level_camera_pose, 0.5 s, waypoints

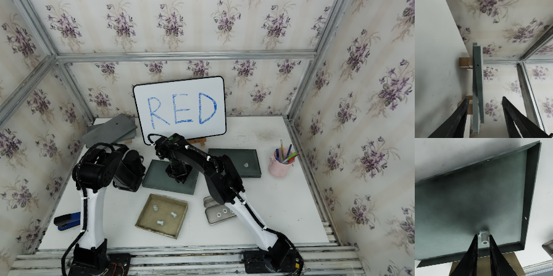R -112 837 464, 5 100 -6, 90 -7 -43, 15. L -430 782 600, -75 1 66, 0 -100 2, 50. Camera 863, 0 76 65, 100 0 0
R472709366505600494590493457015 L392695400425501566500400502050

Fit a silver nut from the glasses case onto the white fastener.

R475709367509600496537493407011 L392695400424501565500400502051
